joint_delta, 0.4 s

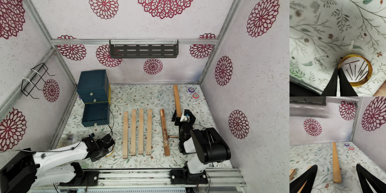R joints 5 92 8 79 16 1, 350 -316 143, 98 -18 -7, -18 -98 1, 94. L joints -50 68 27 -46 -16 -81, 137 213 24, 24 14 -96, 51 -86 1, 3. Camera -111 -55 872, 64 -1 -77, -1 -100 0

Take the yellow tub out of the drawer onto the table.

L501496500491498502497
